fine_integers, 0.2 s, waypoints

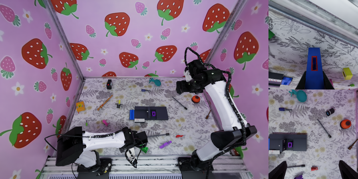R 349 -245 308, 45 1 -89, 0 -100 -1, 92. L 108 115 59, 24 10 -97, -41 91 0, 24. Camera -123 66 883, 64 0 -77, -1 -100 0
34903,-24454,30770,-30520,-3,-7189,9220,10769,11521,5930,-6043,28181,742,2395

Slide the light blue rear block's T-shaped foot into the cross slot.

34812,-24494,30760,-30586,104,-7173,9220,10877,11322,7244,-6080,28186,858,0
